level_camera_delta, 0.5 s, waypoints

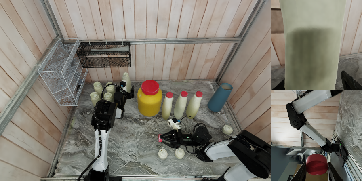R 110 730 314, -100 -5 3, -5 100 2, 38. L -85 802 742, 25 1 97, 97 -1 -25, 83. Camera 911, -2 75 66, 100 3 0

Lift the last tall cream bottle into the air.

R500500500500501500462 L498509500497502503501
